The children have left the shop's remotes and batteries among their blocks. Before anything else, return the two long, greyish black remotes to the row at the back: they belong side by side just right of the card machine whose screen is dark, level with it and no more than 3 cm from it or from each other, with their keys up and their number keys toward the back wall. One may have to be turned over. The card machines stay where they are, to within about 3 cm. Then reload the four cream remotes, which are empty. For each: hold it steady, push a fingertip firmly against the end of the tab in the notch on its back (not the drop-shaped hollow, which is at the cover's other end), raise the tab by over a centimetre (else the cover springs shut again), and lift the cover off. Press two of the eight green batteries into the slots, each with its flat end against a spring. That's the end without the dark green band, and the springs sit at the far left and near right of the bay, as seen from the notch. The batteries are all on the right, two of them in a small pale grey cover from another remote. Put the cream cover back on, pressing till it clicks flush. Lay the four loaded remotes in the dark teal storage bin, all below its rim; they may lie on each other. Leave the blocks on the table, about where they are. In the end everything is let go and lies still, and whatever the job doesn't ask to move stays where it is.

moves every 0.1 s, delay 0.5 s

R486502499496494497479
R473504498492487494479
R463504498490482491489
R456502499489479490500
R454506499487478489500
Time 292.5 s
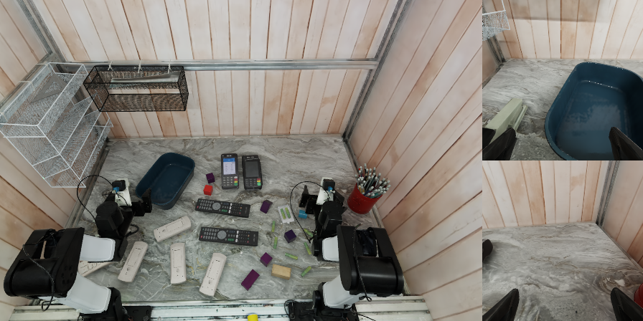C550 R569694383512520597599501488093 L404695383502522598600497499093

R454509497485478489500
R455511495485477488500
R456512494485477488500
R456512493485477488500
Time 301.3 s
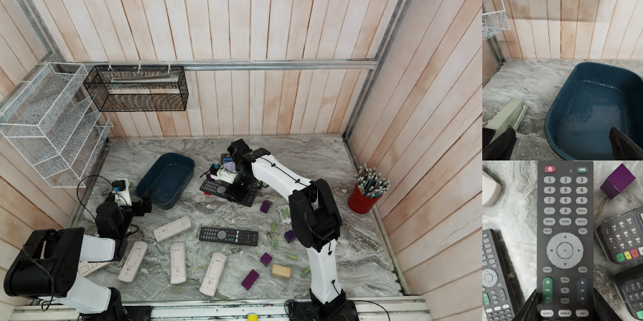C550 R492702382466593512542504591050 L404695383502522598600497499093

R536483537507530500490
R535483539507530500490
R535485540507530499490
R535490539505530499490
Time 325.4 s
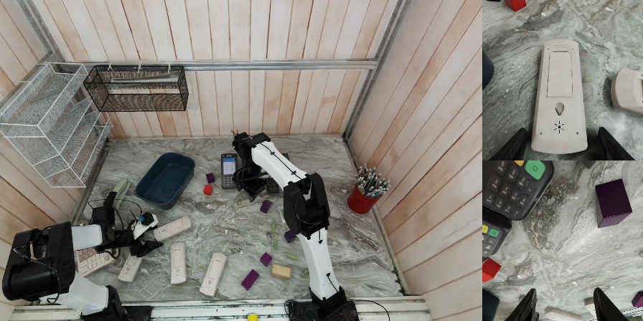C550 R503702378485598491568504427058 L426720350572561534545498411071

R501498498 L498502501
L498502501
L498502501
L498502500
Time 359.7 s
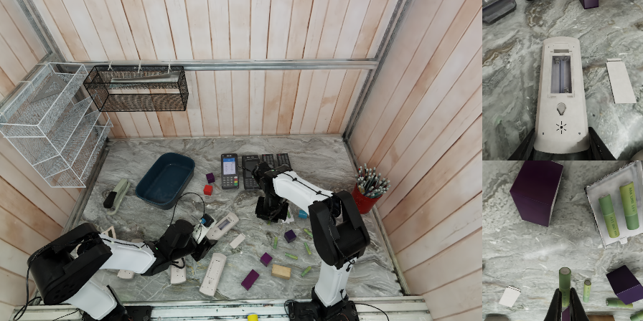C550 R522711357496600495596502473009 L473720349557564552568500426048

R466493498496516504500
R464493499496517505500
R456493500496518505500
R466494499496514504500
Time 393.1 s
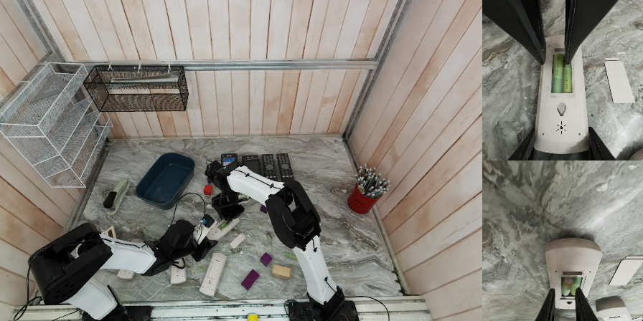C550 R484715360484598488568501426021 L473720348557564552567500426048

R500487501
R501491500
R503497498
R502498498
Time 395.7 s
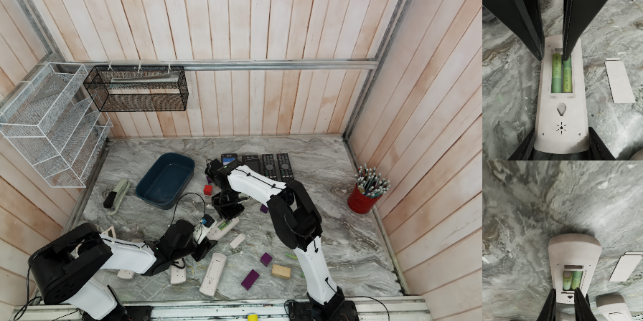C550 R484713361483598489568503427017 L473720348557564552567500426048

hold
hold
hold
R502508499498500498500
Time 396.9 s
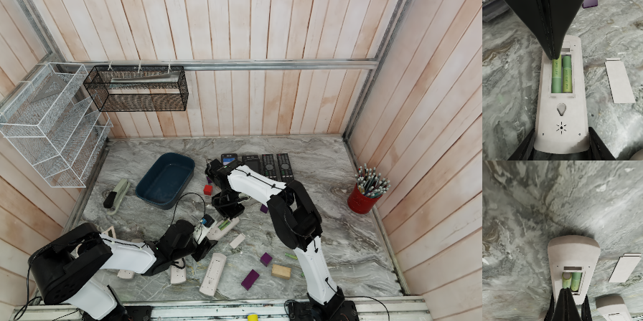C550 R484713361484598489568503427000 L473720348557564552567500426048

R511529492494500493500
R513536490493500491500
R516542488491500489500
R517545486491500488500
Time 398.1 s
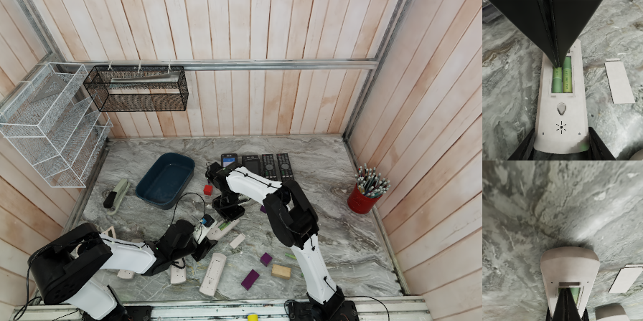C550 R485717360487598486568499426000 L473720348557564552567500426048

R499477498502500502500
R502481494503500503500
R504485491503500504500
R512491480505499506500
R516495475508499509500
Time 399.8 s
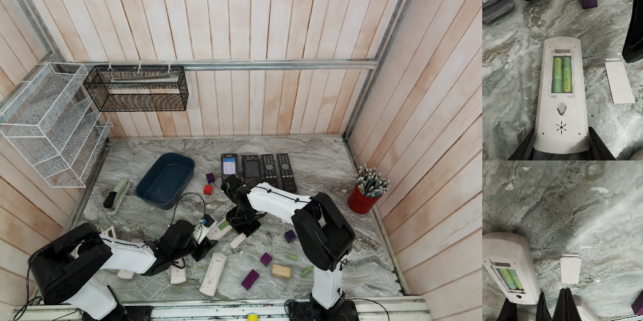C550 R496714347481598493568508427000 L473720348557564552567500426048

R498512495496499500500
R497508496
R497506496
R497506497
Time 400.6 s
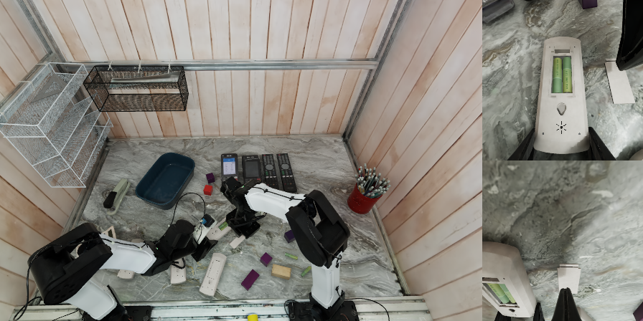C550 R497717347483598491568505427000 L473720348557564552567500426048

R499502499
hold
hold
hold
hold
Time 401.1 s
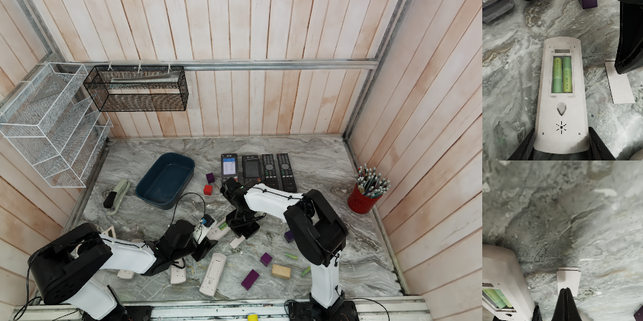C550 R496719347483598489569504427000 L473720348557564552567500426048

hold
R500500500500500499536
R500500500500500499536
R500500500500500499522
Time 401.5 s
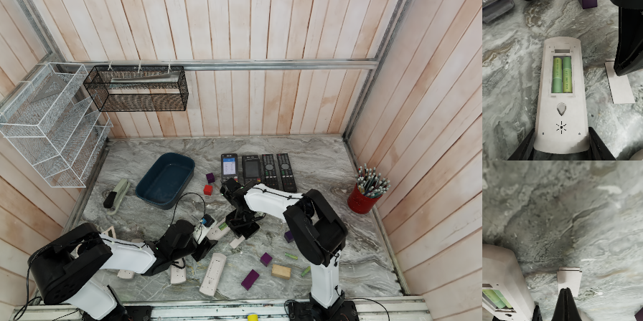C550 R496719346483598489569504428000 L473720348557564552567500426048

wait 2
R499498500
R500501499
R500504498499500499500
R501507498498500498500
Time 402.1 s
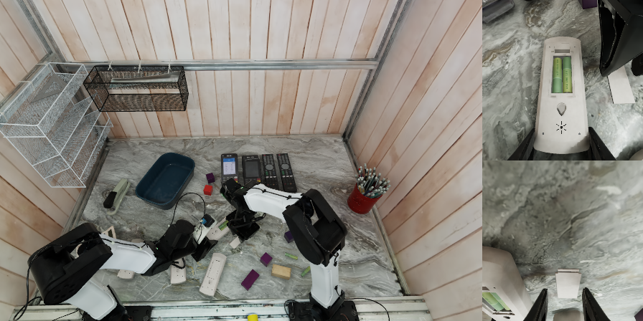C550 R496719346483598488569503428035 L473720348557564552567500426048

R502509497497500498500
R502509497497500498500
R501506498
R501505499
R501505499
R501505499
R501505499
R501505499
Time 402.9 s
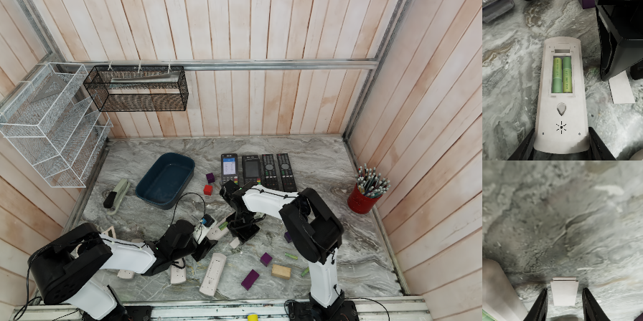C550 R497722345485598486569500428035 L473720348557564552567500426048

R501505499
R501505499
R501505499
R501505499
R501505499
R501505499
R501505499
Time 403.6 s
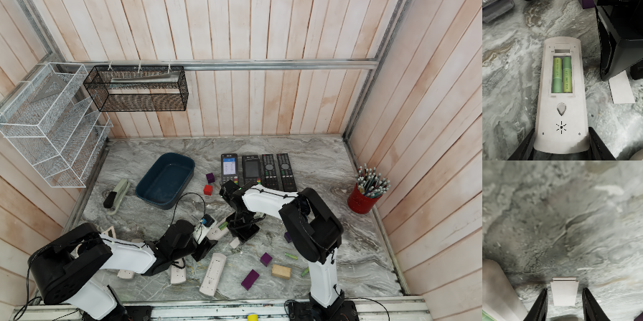C550 R497722345485598486569500428035 L473720348557564552567500426048

R501505499
R501505499499500499495
R501505499499500499495
R501505499499500499492
R502504498499500499492
R502504498499500499492
R502504499500500499492
R503504499500500498493
R503504499500500498495
R502504499500500498495
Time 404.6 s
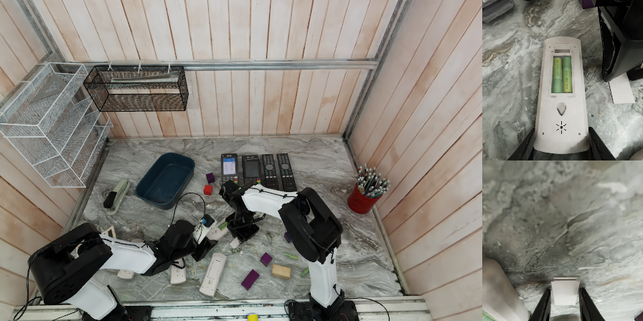C550 R496722345485598485569500428027 L473720348557564552567500426048

R502483499500500498506
R502461499
R501457501
R498458505
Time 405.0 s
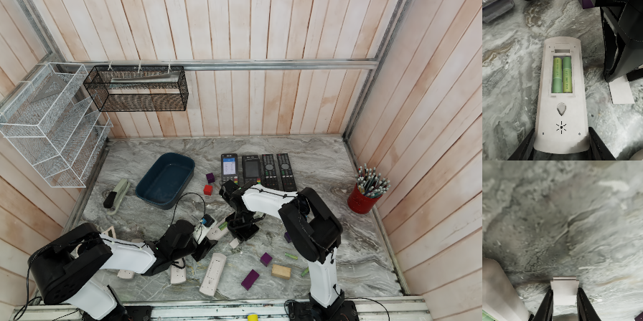C550 R496722345485598485569500428024 L473720348557564552567500426048

R494469511503501501500
R488475517504502502500
R482482524505502503500
R481488525504502502500
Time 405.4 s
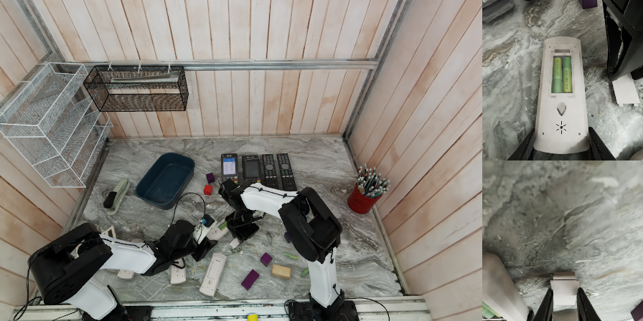C550 R496719345486598483569497428024 L473720348557564552567500426048

R484490522504502502500
R487489518504502502500
R490487515504502502500
R492487513503502501500
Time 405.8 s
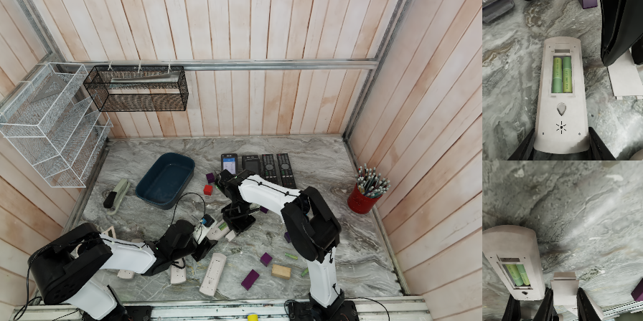C550 R492712349484598485569500428024 L473720348557564552567500426048

R495487510503502501500
R496489508502502501500
R497490507502502500500
R498493506
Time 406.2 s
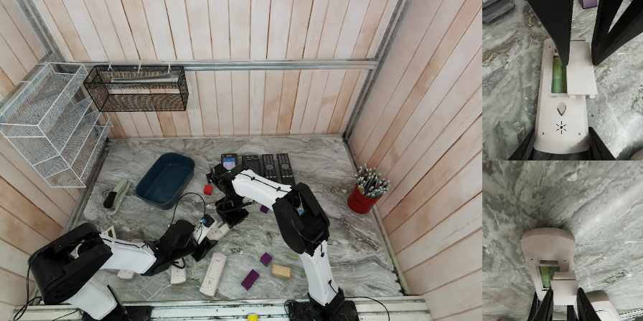C550 R487713356483598487569503428024 L473720348557564552567500426048

R499495505501502499500
R500496503
R500495504
R500492504
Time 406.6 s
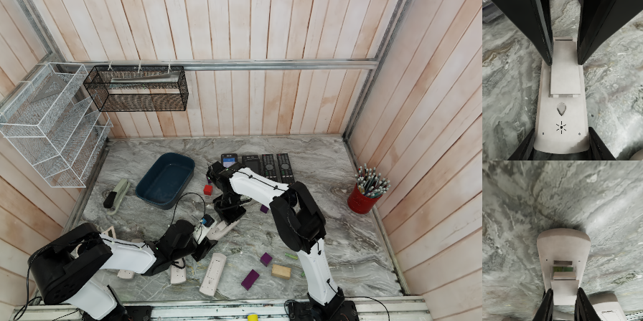C550 R485713358482598488569504428024 L473720348557564552567500426048

R500489504
R500489504
R500490504
R500489504
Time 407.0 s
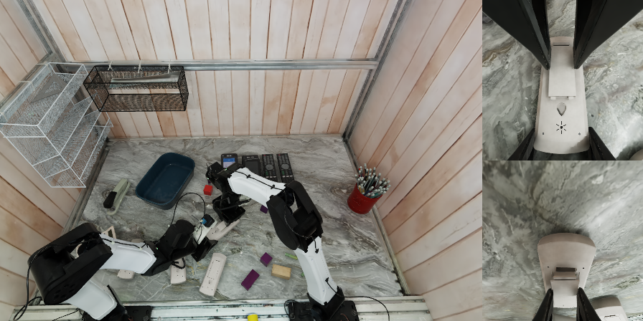C550 R485715358483598486569502428024 L473720348557564552567500426048

R500490504
R500490504
R500491503
R500491502
R500492502
R499493501
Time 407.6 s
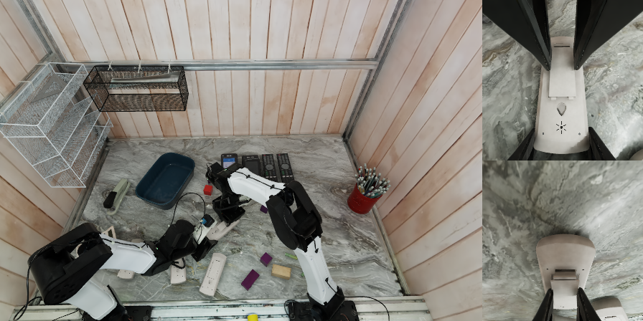C550 R485715358484598486568501427024 L473720348557564552567500426048

R499495501
R499498500
hold
hold
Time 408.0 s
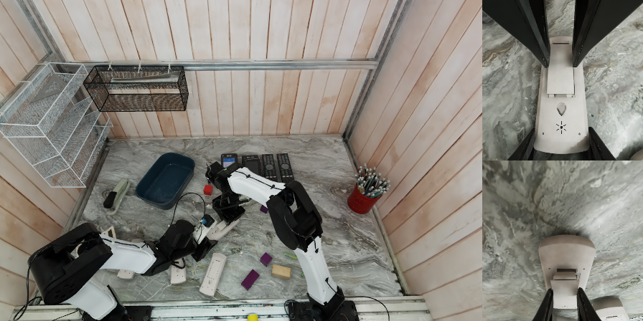C550 R485714359484598488568502427024 L473720348557564552567500426048

hold
R501508499497500499500
R503513498495501498500
R503514498495501498500
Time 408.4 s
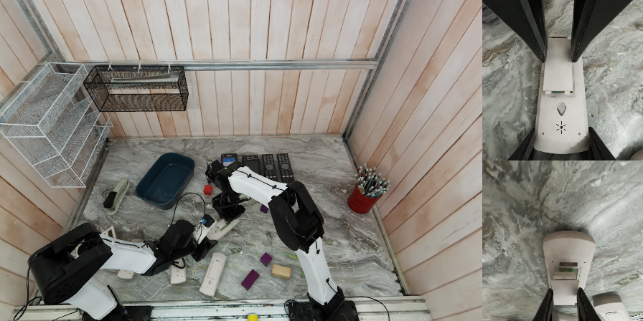C550 R485713359483598489568503427024 L473720348557564552567500426048

R504519496495500497500
R505523494494500496500
R506525494494500495500
R507527494494500495500
R505521495495500496500
R503514497496500498500
R503513497497500498500
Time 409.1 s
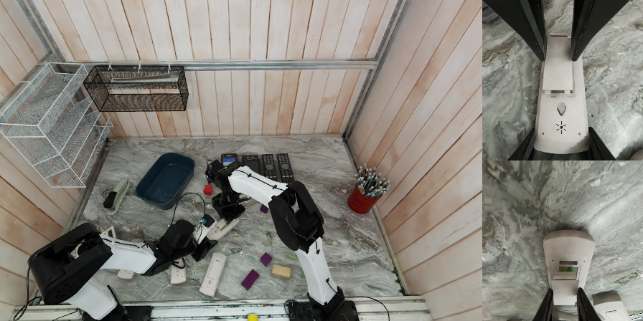C550 R485712359483598489568503427024 L473720348557564552567500426048

R503514497497500498500
R503514497496500498500
R504514498496501498500
R503514498497501498500
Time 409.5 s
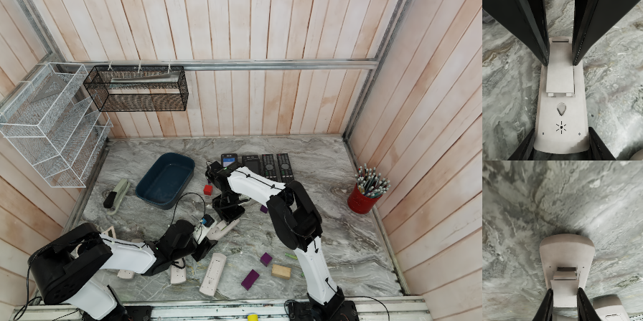C550 R485714359484598487568501427024 L473720348557564552567500426048

R503514497497500498500
R502513497497500498500
R503512497497500499500
R502508498
R502507498
R502505498
R502504498
R502504498
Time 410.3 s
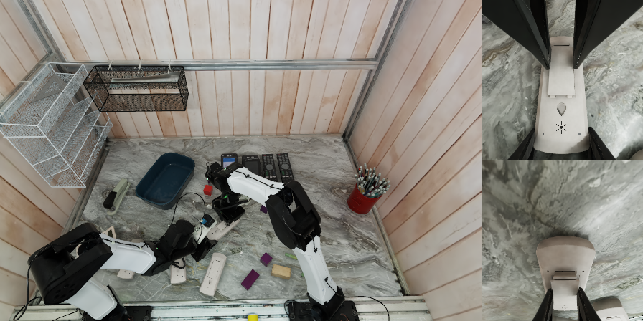C550 R485715359485598486568500427024 L473720348557564552567500426048

R502504498
R502504498
R502504498
R502504498
R502504498
R502504498
R502504498
R502504498499500499514
R502504498499500499508
R502504498
R504504496498499497500
R503504497
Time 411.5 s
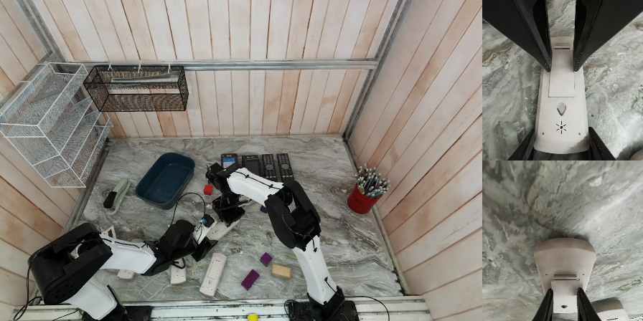C550 R485716358485598485568500426024 L473720348557564552567500426048

R504504497
R504504497
R502489497499500498500
R501475497500500499500
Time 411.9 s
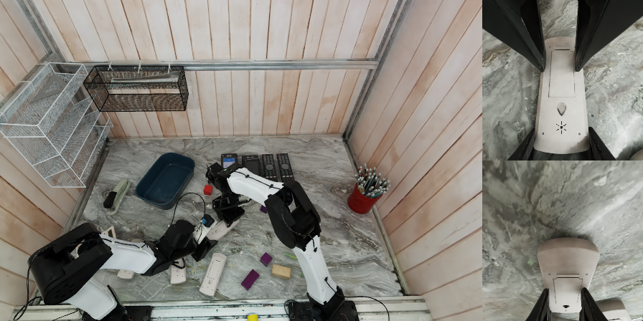C550 R484716359484598486567501426032 L473720348557564552567500426048

R509474494
R515475494
R513488497
R508497500504499502500
R502502504504499502500
R501506504503499501500
R504511501501500498500
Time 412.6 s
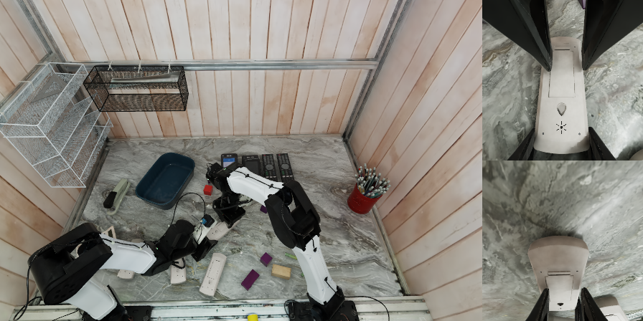C550 R486716357486598483567496426032 L473720348557564552567500426048

R507518499499500496500
R507518499499500496500
R508519499499500495500
R506504501500500497500
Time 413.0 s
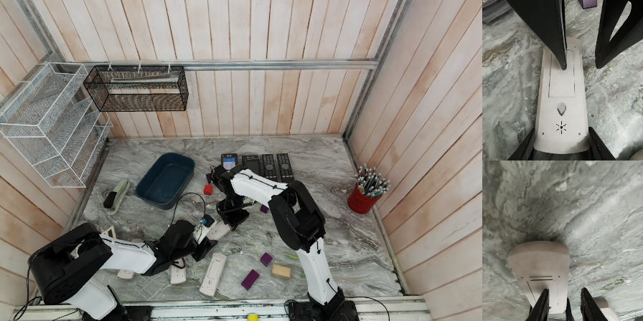C550 R489716355486597483568497427032 L473720348557564552567500426048

R503490502501500498500
R501477504503500499500
R503472508
R503468512504500501500
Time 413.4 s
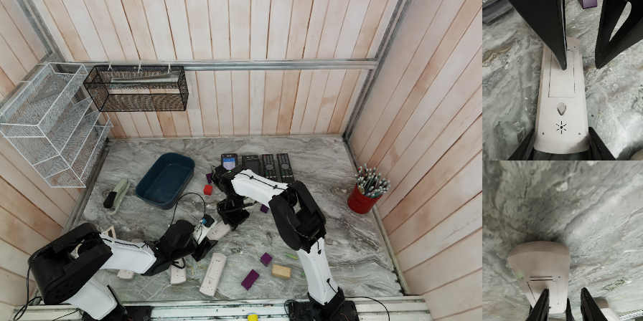C550 R489716355485597483568497427032 L473720348557564552567500426048

R510468523504500502500
R519471532503499501500
R520475532503498501500
R522478532503497500500
R522479527502496500500
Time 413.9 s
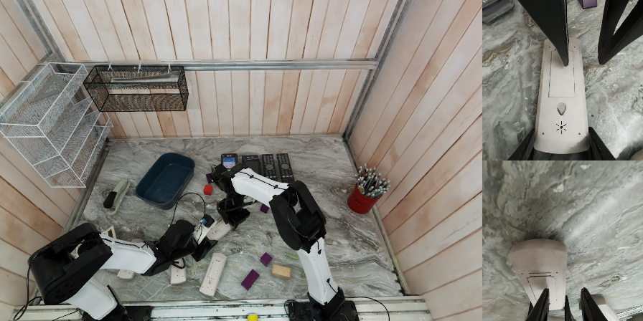C550 R489714356486597482568496427032 L473720349557564552567500426048

R519478527502496500500
R516478524502496500500
R512481515502497500500
R508484506502497500500 L500494500
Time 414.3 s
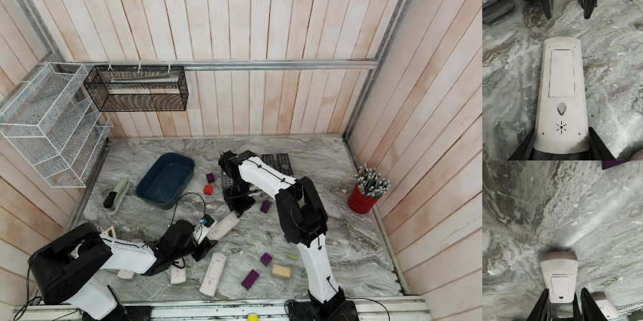C550 R495709366484598484566498425032 L473720349557564552567500426048

R504485501502498500500 L500489500
R500485501503498500500 L500486499
R499485502503498501500 L500483500
R499485502503499501500 L503481503
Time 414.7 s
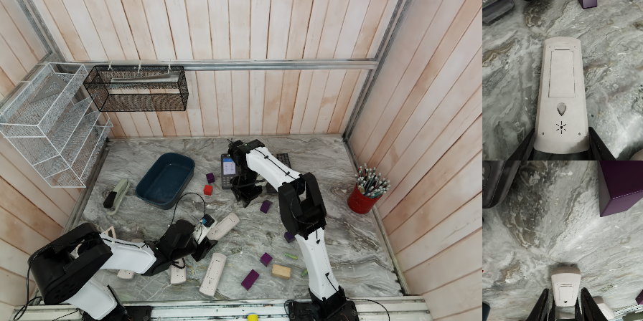C550 R500707374485598484567499426032 L473720349557564552567500426048

R498485502503499501500 L505478505503500496500
R498486503503499501500 L507476506504500496500
R498488502503499501500 L508473507505500495500
R499491501 L509473509505500494500
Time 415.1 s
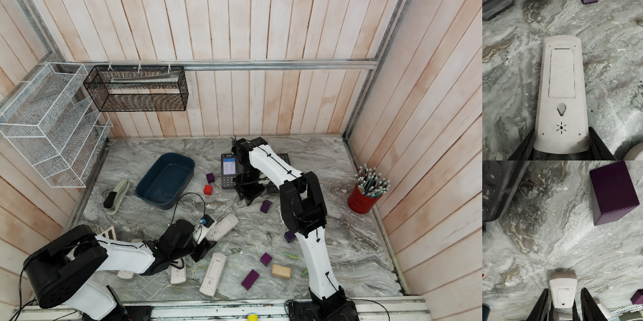C550 R503707375486597483568497426032 L472720347555566550567500426048

R499494500 L511473510506500493500
R499494500 L512473511507500493500
R499494500 L512474512507500492500
R499494501 L512474512508500492500
